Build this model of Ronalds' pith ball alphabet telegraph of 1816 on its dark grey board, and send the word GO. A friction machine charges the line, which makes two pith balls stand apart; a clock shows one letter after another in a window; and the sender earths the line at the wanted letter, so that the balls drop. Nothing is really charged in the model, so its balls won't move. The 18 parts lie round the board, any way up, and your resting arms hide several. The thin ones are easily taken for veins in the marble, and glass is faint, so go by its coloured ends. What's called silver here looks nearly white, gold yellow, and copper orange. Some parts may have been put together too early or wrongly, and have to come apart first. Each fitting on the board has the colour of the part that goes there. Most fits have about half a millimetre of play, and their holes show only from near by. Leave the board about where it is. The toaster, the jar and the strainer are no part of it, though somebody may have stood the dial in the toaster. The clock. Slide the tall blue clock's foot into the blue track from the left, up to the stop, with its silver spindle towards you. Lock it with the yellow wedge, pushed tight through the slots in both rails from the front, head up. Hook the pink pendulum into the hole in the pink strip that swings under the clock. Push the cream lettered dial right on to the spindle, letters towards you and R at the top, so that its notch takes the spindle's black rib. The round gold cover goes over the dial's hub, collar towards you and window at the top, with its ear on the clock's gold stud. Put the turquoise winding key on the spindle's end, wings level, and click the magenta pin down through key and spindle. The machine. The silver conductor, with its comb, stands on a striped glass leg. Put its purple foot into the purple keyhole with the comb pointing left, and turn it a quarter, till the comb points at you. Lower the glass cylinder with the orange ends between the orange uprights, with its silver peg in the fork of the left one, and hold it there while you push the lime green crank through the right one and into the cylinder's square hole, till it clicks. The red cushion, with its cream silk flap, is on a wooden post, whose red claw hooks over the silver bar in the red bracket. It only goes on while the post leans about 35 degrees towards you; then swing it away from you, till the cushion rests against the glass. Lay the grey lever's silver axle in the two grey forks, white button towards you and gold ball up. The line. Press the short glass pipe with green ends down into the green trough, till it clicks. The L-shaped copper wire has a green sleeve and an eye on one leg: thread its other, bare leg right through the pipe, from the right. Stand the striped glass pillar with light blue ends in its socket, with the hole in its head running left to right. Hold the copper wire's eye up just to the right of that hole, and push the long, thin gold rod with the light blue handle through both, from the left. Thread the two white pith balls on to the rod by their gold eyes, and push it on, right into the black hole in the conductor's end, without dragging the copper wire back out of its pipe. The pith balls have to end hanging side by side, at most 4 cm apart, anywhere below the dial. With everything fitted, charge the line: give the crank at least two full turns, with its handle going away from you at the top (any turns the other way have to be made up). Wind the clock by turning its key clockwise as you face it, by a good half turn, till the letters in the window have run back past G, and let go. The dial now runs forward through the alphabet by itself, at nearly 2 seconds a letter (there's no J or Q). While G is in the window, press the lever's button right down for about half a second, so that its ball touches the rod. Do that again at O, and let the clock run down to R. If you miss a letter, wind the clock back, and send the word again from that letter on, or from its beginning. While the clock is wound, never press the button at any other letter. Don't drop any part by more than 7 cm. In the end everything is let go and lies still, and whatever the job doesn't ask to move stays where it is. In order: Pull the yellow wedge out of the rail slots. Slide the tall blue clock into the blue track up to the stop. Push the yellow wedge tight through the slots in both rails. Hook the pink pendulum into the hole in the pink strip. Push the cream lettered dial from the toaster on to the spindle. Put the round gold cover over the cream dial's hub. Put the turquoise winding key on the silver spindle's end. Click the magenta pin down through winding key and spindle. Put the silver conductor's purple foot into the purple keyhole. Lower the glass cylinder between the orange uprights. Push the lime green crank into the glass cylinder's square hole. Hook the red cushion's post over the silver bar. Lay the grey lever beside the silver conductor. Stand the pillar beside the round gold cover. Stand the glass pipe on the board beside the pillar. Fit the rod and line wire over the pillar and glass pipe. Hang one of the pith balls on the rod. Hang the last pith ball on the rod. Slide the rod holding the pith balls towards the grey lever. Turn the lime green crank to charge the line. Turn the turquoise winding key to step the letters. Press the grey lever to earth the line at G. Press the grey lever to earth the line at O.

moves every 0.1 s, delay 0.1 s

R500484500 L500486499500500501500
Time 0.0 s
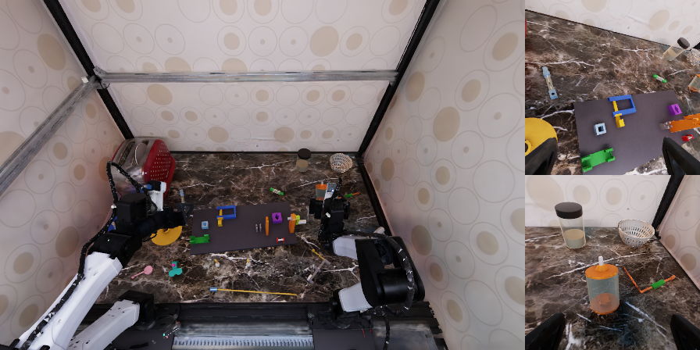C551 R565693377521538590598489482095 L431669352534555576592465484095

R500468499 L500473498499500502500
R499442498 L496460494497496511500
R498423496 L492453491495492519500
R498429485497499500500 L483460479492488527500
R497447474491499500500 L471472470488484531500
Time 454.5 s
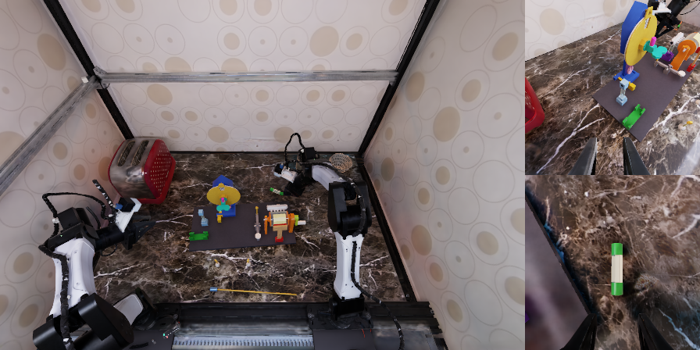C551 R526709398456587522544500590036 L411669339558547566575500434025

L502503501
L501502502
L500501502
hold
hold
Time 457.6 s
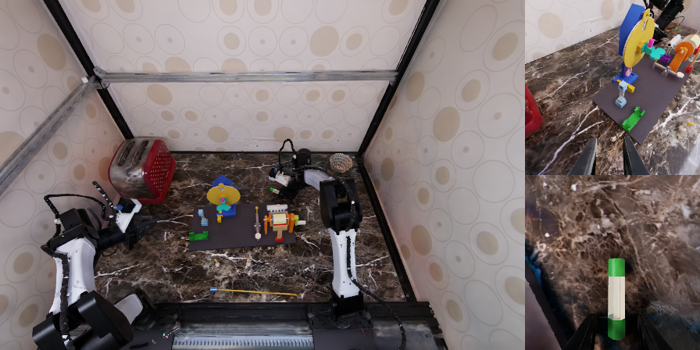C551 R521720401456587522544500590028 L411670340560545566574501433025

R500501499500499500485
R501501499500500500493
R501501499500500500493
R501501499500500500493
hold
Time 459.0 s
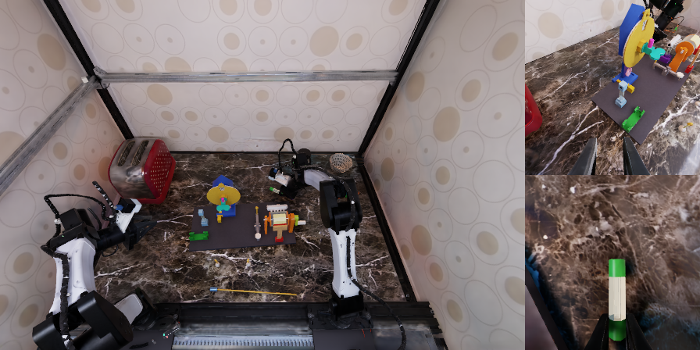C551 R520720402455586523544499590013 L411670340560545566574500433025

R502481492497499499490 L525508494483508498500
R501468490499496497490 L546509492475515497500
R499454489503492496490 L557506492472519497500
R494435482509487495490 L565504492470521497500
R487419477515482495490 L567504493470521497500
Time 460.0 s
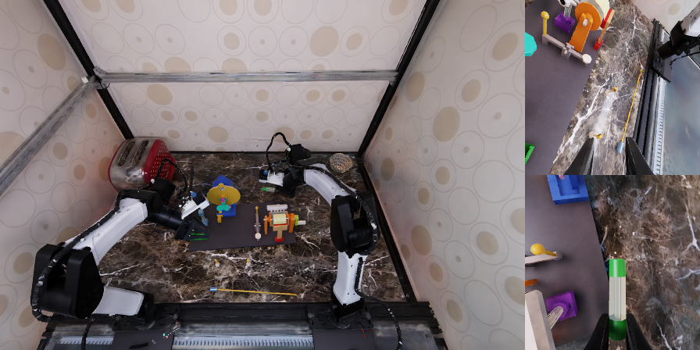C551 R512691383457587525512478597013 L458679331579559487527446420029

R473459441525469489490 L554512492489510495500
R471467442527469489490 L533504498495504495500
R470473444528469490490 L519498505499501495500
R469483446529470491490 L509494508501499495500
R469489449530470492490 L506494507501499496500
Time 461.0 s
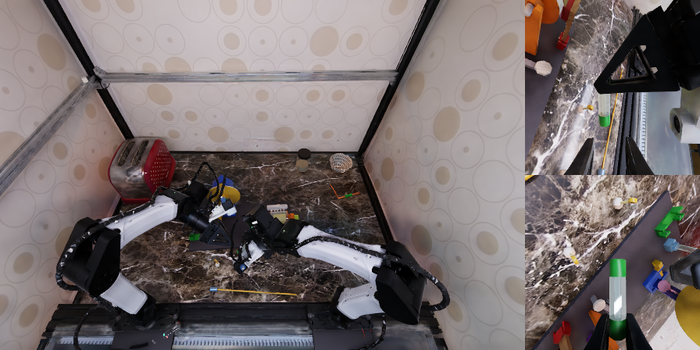C551 R488691329456585530430447548013 L474684327579554470516435426029

R491483503511495504490 L501498503
R492480507508499505490
R493480506507500506490
R494481505505500505490
R495482504505499505490
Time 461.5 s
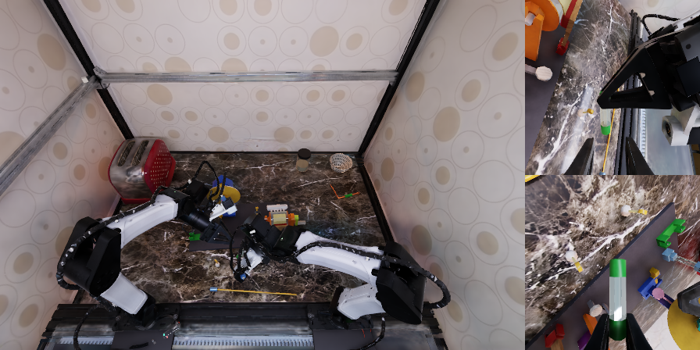C551 R487691327456583533427445540013 L475683328579553470515435426029

R495484503504499505490
R496488503503500504490
R496493502
R498497501
R498498501
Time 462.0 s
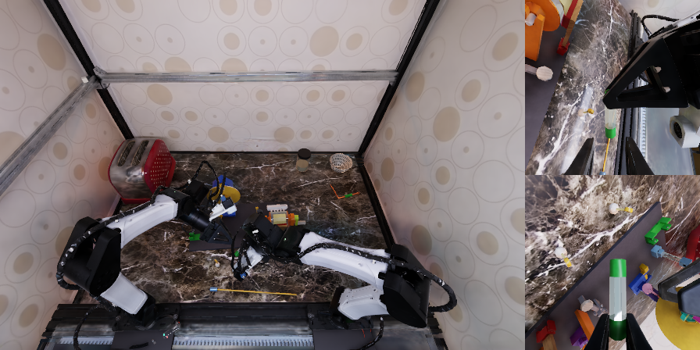C551 R486688328452580536429441537013 L475683328579553470515435426029

R498498501
R499498501
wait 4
L504504497
L508507494500499500500
L512511492500498499500
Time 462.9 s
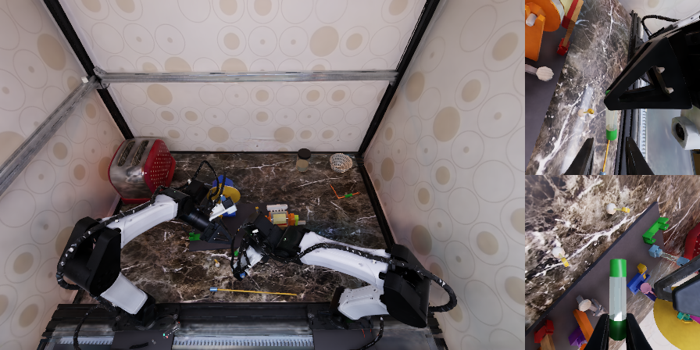C551 R486687328452580537429440537013 L475683328580553471516435426029

L513513490
L514508493502498499500
L513503498504498498500
L512501499504498498500
L508501500503499499500
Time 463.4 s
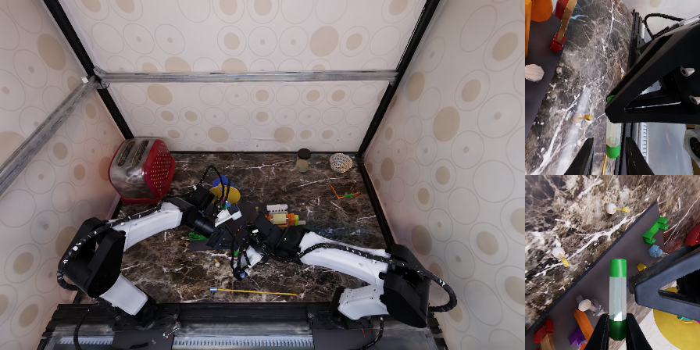C551 R486687328452580537429440537013 L479688325580552470517433428029

L507501499503499500500
L507502498503499500500
L508504496
L507506496
L505504498
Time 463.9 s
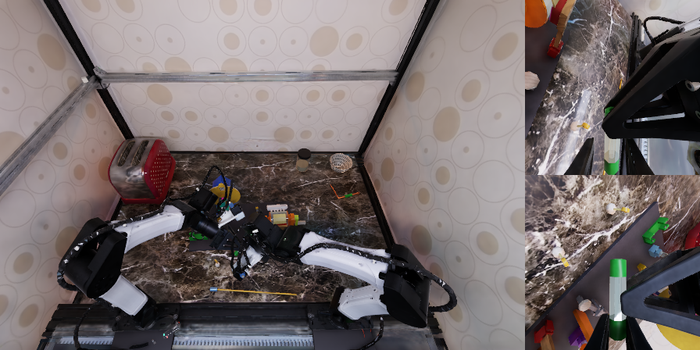C551 R486687328452580537429440537013 L482689325581551471516433427029

L503503500503499501500
L501502500503499501500
L500503499
L500503498
L500503498
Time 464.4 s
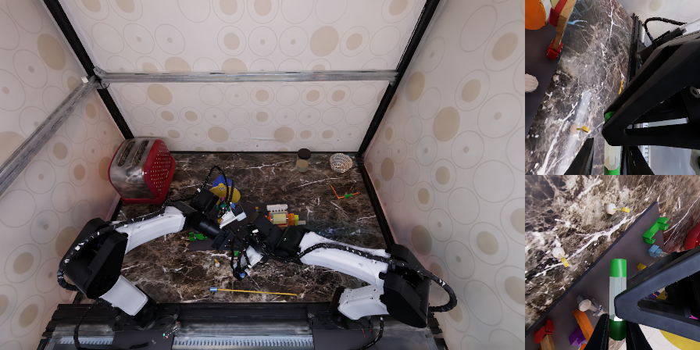C551 R486687328452580537429440537013 L483689325581551472516434427029

L500501498
hold
L500497501
hold
hold
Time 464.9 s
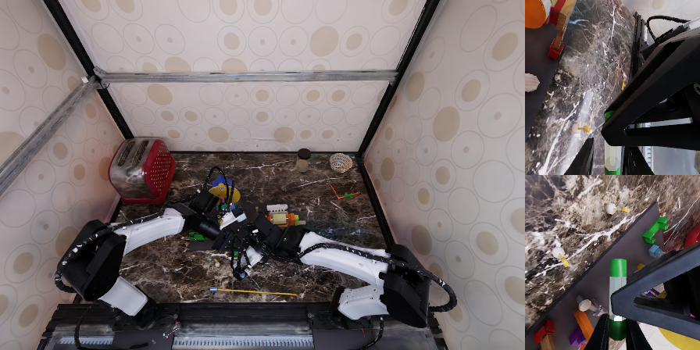C551 R486687328452580537429440537013 L483689325581552473517435426029

hold
L500501499499500500476
L500501499499500500476
L500501499500500500489
L499502500500500501493
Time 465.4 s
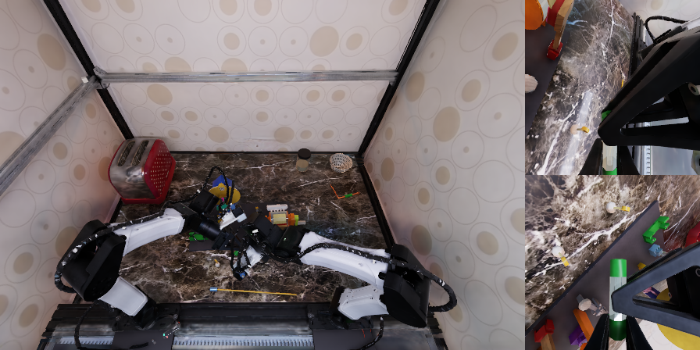C551 R486687328452580537429440537013 L483689324581552473516435426013

L499502500500500501493
L499502500500500501493
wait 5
R500500500500500500514
R500500500500500500512
R500500500500500500510
hold
L501498499
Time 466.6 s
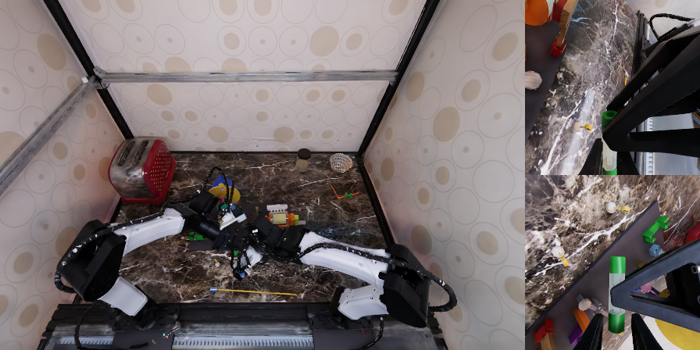C551 R486687328452580537429440537025 L483690325580554474519436425013

L502497499
R505492495 L502497499
R511483491 L502497499
R516474488 L501497499
R519469485 L501497499
R515479488 L501498499
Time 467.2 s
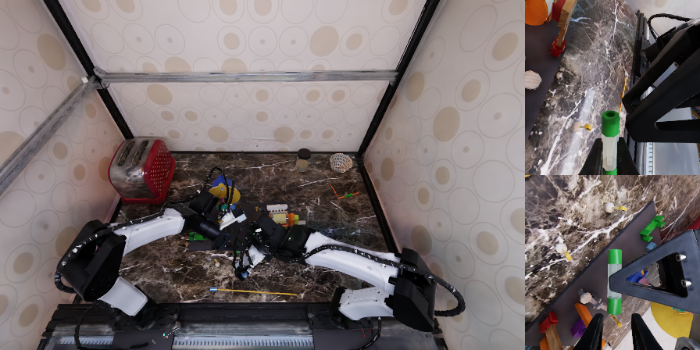C551 R488682327451579537430439537025 L483690325580554473518436425013

R511493491499499497500 L501498500
R507504495498500496500
R505505496498500497500
R503503497
R502502498
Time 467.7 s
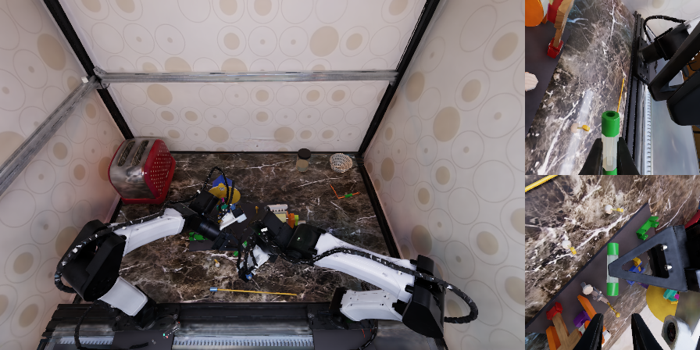C551 R491678325451579537430439538025 L483690324581553473517435426013

R501502498
hold
hold
hold
hold
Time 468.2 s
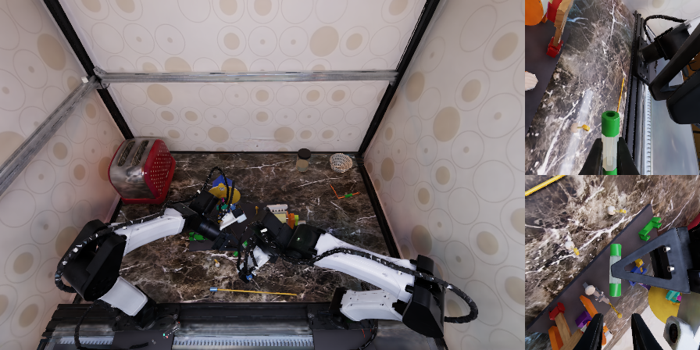C551 R491678324452580536429440538025 L483690324580553472517435426013

hold
R505500500495504505500 L484503501505505509490
R510499500490509511500 L467507501510509519490
R525497503484515518500 L447507508518514528490
R535496503480519523500 L431510512522516534490
R541494504479520526500 L421515516525517538490
R540493501478519527500 L418519516526518539490
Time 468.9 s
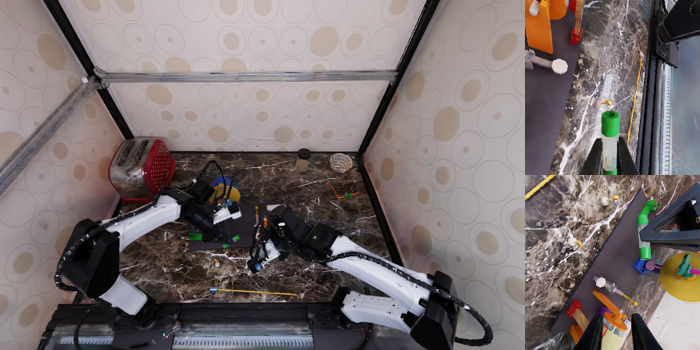C551 R501677327447577536448437557025 L472688330565572477519454413013

R540495500477518527500 L419526520526517539490
R539497498476516528500 L421529526527517538490
R539498498476516528500 L432533532524514532490
R538498497477515529500 L441537533521511528490
R536496497477515530500 L457538528513508521490
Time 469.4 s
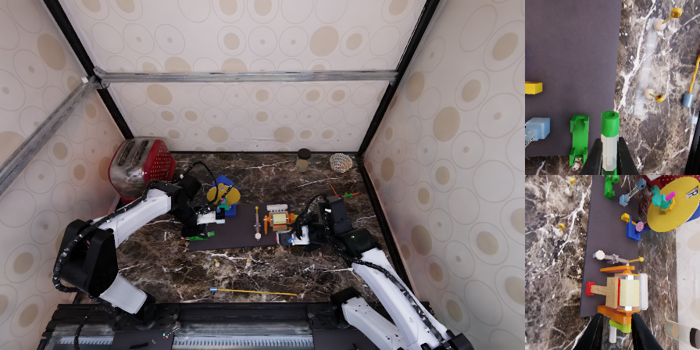C551 R523674334438566542494443582025 L447697340529595494513489401013

R535495497478515530500 L469537523508505516490
R534494498479515531500 L480527515504502511490
R534490500481516531500 L485516507503501508490
R535487504483517531500 L489507503502500506490
R535484506484518530500 L490505500501499505490
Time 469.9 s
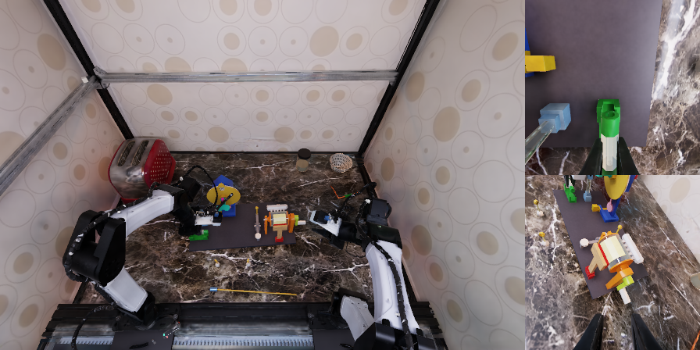C551 R544674338433557548539472588025 L440707347517599500508499400013

R526485505488516526500 L490505499500499505490
R518487503491513521500 L490505498500498504490
R506490499496507515500 L491505498500498504490
R499491498498503511500 L494504497500499503490
R496492498500501509500 L497502499
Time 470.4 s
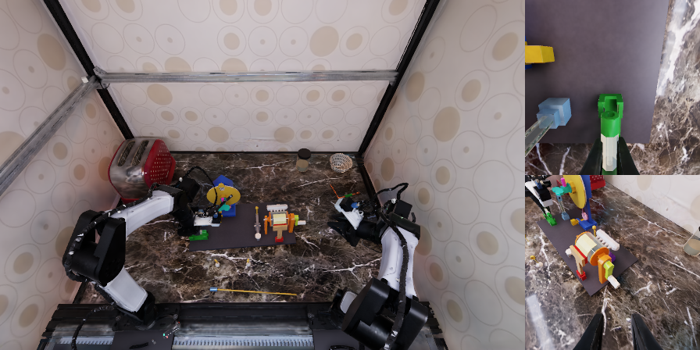C551 R556673342433550554560495580025 L438708347514599501508500400013

R495492498500500508500
R496493498500500507500
R496493498500500507500
R497494499500500505500
R498495500501500503500
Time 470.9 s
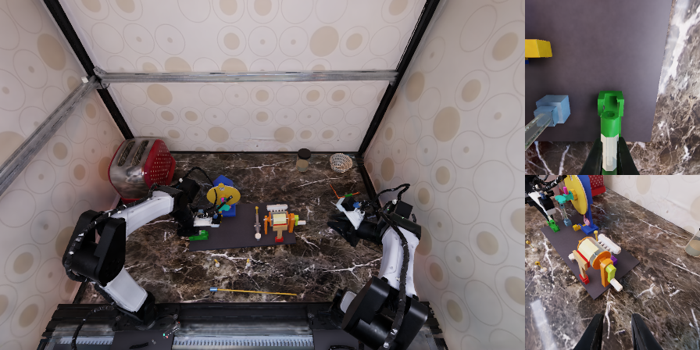C551 R555671341431548554561499579025 L437708347512599501508500400013

R499497500
hold
hold
hold
hold
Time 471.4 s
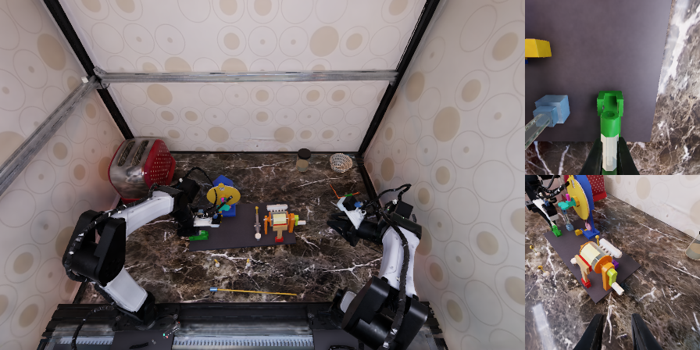C551 R555670341429545554561500579025 L437708346512599501508500400013

L501501500500499498490
L501504500
L502506500500499497490
L502506501500499496490
L502507502500499496490
L502507502500499497490
L502508502
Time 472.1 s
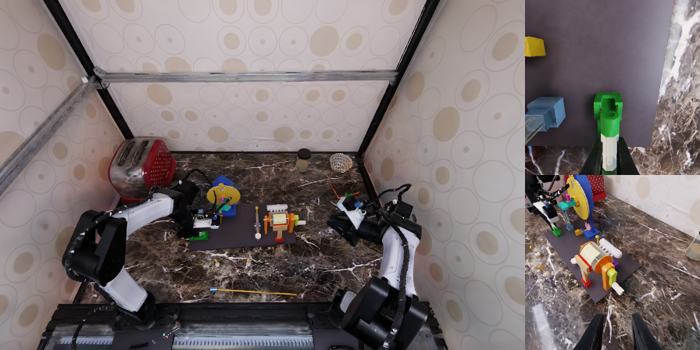C551 R555670341429545554561500579025 L437710346513599502509500400013

L502509502
L502511501
L502512500
L502510500
L500500500500500500490
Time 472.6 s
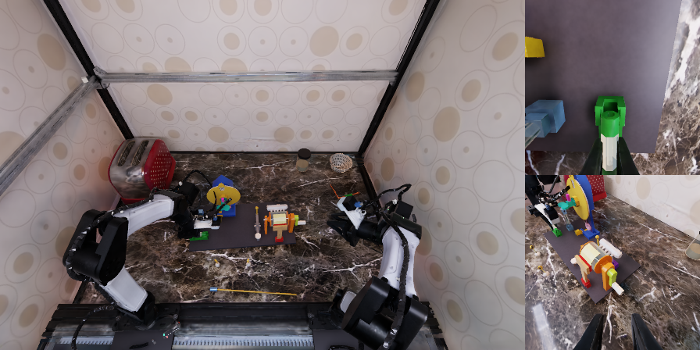C551 R555670341429545554561500579025 L437712346514599503509501400013

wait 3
L501499500
L502497500499500498490
L503497500
L504498500
L504498499
L504499499
L502500499
L501500499
L501499500
L500498500
L501498501
L501499502
L502500502
L504500502
L505499502
L505498501
L505499500
L505500499
L503500499
L501501498
L499500498
L498498499
L499499500
L499500501
L501501502
L502501503
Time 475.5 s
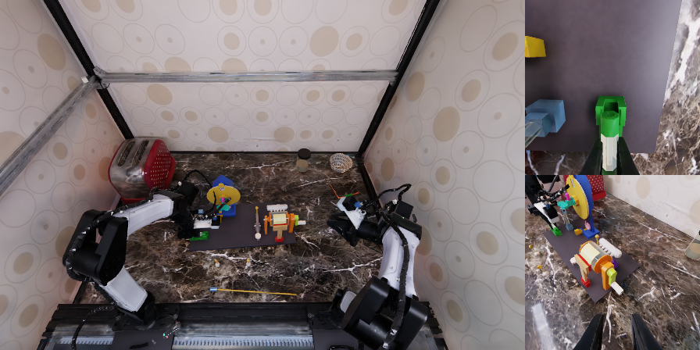C551 R555670341430546554561499579025 L437712347515599503510501400013

L503501501
L504501499
L503502500
L503503500
L502503500
L502503500
L502503500
L502503500
L502503500
L502503500
L502503500
L502503500
L502502500
L502504500
L502506500
L502508500
L502510500
L502510500
L502510500
L500500500500500500490
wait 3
L501496500
L501491500
L502487500
L502483500499501500490
L502483500
L501485501
L500489499
L500490499
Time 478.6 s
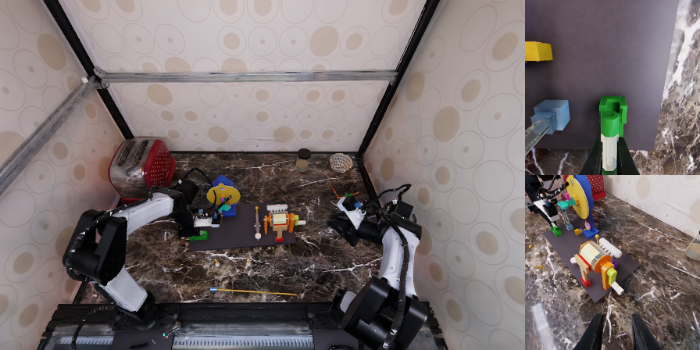C551 R555670341430546554561499579025 L438710347515599502509501400013

L501490500
L500490501
L500491501
L500493501
L500495500
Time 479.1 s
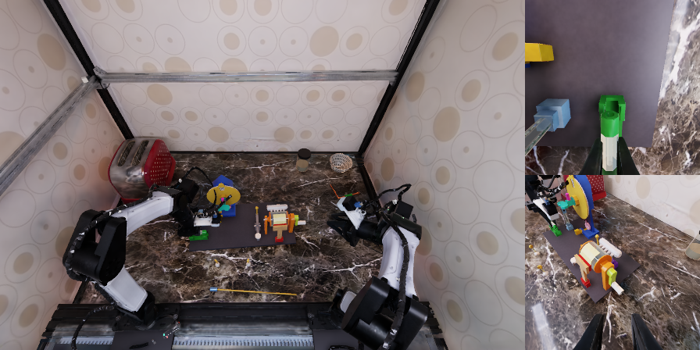C551 R555670341430546554561499579025 L438709347515599501509500400013

L500496500
L500496501
L500498502
hold
hold
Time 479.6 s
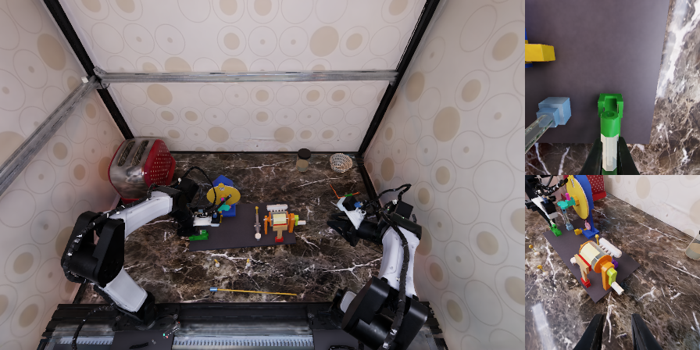C551 R555670341430546554561499579025 L438708347515599502509500400013

hold
L498503501
L497505501
L497508500
L498510500
L498510499
L498510498
L497510497
L497510496
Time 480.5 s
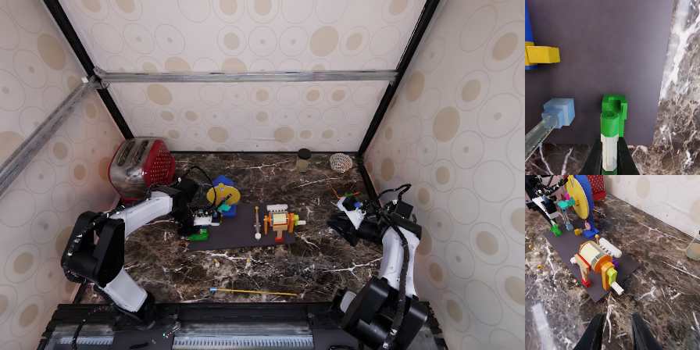C551 R555670341430546554561499579025 L439708348516599503509502400014

L497510496
L497510496
L498508496
L498506498
L499504499
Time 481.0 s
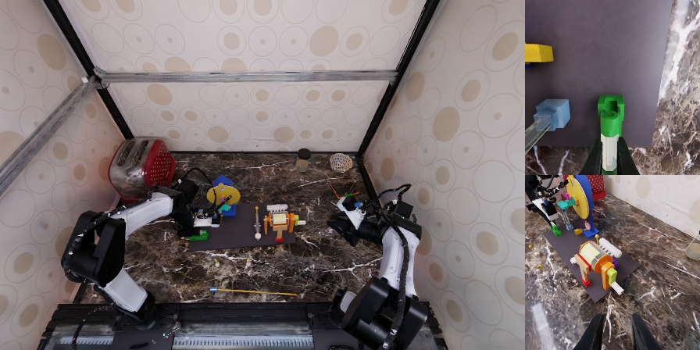C551 R555670341430546554561499579025 L438709347516599502508501400014

L499503500
hold
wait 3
L499502500500499499490
L499504500
L499506500
